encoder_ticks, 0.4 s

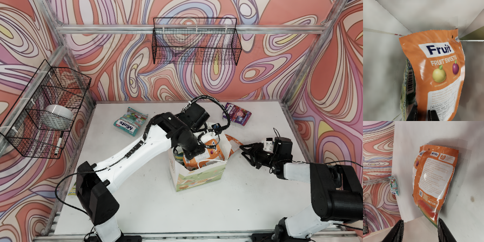R joints -5 91 31 21 -41 61, 360 -228 79, 64 60 -48, -36 -33 -88, 36. L joints -47 100 100 -65 1 23, 279 -3 232, 28 -33 -90, -92 -37 -15, 10. Camera -124 60 880, 64 -1 -77, -2 -100 0
1991,3081,2396,2283,1586,2747,36,1514,3180,3185,1314,2060,2306,10

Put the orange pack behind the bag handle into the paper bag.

1991,3081,2396,2283,1586,2747,37,1515,3178,3176,1324,2059,2307,7
